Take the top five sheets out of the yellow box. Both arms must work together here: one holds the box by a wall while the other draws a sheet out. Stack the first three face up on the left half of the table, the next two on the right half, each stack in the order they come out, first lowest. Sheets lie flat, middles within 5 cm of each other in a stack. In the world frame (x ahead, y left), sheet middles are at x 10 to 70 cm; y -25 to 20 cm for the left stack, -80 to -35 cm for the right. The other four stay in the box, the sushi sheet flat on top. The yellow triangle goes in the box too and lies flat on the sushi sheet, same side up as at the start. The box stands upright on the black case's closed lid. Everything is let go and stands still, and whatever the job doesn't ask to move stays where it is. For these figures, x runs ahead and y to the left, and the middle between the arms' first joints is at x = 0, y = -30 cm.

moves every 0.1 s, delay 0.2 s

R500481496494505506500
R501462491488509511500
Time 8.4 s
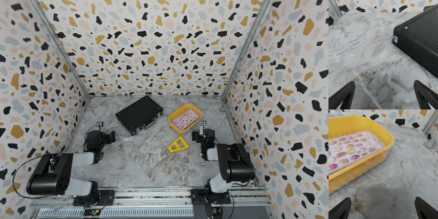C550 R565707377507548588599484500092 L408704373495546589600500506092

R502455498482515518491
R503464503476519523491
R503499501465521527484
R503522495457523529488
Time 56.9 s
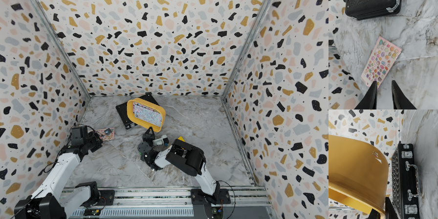C550 R481686369508502600502600497006 L408690354505574567561551439024

L536427512508453452500
L537433515507452451500
L539441518504454446500
L540445521503455442500
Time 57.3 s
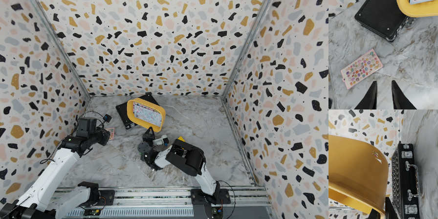C550 R481686369508502600502600497006 L424674353511575566593516466024

L543448524503456439500
L548447526503458437500
L554447528504460435500
L556444532506460433500
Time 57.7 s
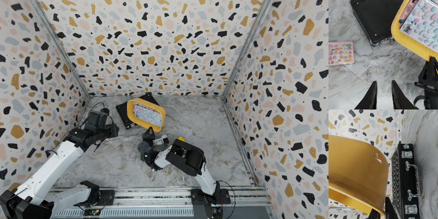C550 R481686369508502600502600497006 L438668354520575563595470506024

L553445536509464439500
L550447540511469446500
L543455543512473455500
L538461543513476461500
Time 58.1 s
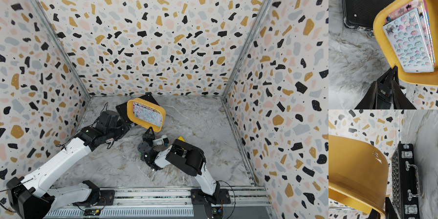C550 R481686369508502600502600497006 L456665357534569564562433540024

L524460536514481471500
L512457528515486479500
L504454523517490484500
L501454520517492488500
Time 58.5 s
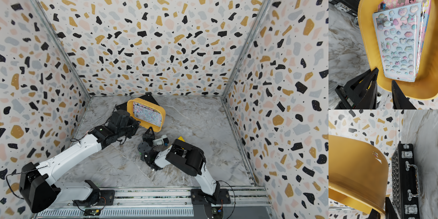C550 R481686369508502600502600497006 L467667363538563568536422552024

L501457518516493490500
L500459517516493491500
L501461515515495491500
L502464512514497492500
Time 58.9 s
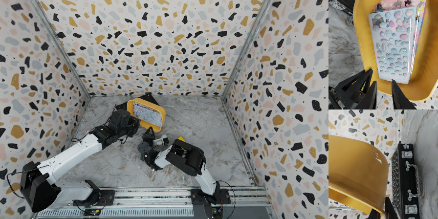C550 R481686369508502600502600497006 L467665365538560570531420552024

L503469509511498493500
L503477507508499495500
L504485505505500497500
L503491503503501498500
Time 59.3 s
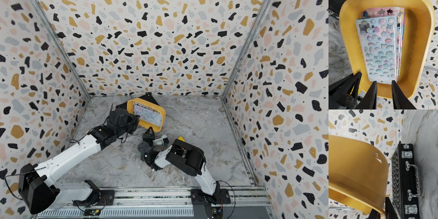C550 R481686369508502600502600497006 L467659368537551578524414545024

L503495501
hold
L502501499
L501501499
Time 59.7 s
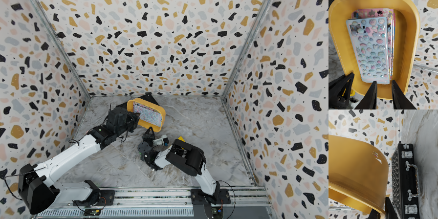C550 R481686369508502600502600497006 L467656369538547580522412542024

L501502499
L501502499
L501502499
L501502499
L501502499
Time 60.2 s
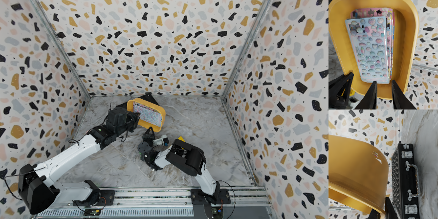C550 R481686369508502600502600497006 L468655369538547580521412542024

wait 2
L503505509
L507507517
L512510525
L513512529
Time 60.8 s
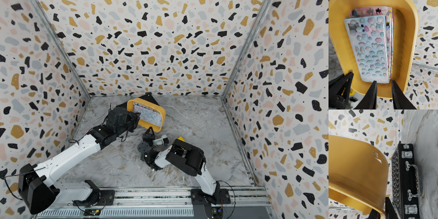C550 R481686369508502600502600497006 L468655369539547579522412541024

L511511530
L510508531
L509506529
L509505527
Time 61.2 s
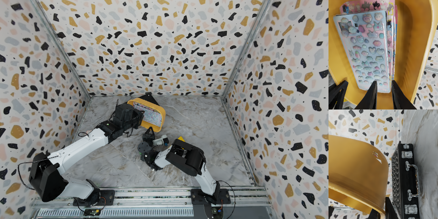C550 R481686369508502600502600497006 L473659377539549578524413543024

L507505521
L505504517
L503504515
L502505515
